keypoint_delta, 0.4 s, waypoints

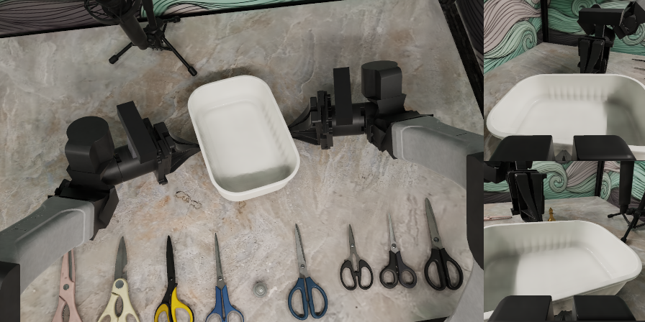R 85 700 301, -97 24 3, 4 2 100, 0. L -85 673 259, 86 24 45, 47 -3 -88, 0. Camera 735, 0 94 33, 100 0 0

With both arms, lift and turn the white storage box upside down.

R491478483497489498496489498 L504504523518491445527491449
